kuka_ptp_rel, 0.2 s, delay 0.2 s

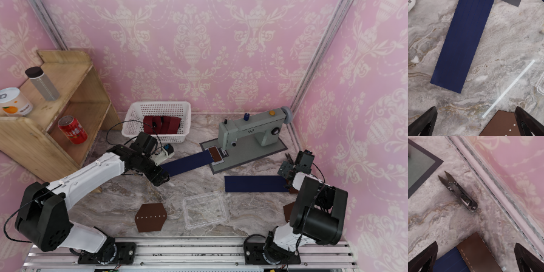R joints -25 87 36 0 6 7, 312 -473 56, 51 -36 -78, -57 -82 1, 94. L joints -28 85 61 -44 9 19, 281 131 131, 26 -31 -91, -75 -66 1, 95. Camera -128 -55 867, 63 0 -77, 0 -100 0

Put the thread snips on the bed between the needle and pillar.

R: PTP_REL {A1 -4.56, A2 3.18, A3 0.49, A4 4.57, A5 -9.00, A6 -5.58}
R: GRIP(94.8)
L: GRIP(94.8)
